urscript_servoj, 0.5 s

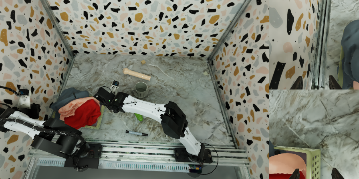R joints 66 129 111 -38 21 71, 278 191 127, 54 35 -77, -6 -89 -44, 44. L joints 74 72 57 -45 37 57, 184 558 194, 70 21 -69, 16 -98 -13, 35. Camera -98 17 879, 51 2 -86, 4 -100 0
servoj([1.1560, 2.2476, 1.9337, -0.6575, 0.3643, 1.2469]) # right
rq_move(136) # right
servoj([1.2891, 1.2575, 0.9912, -0.7828, 0.6536, 0.9978]) # left
rq_move(161) # left

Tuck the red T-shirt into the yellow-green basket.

servoj([1.1559, 2.2186, 1.9435, -0.5784, 0.3972, 1.1986]) # right
servoj([1.2781, 1.2736, 1.1637, -1.1513, 0.6374, 1.0481]) # left
rq_move(162) # left
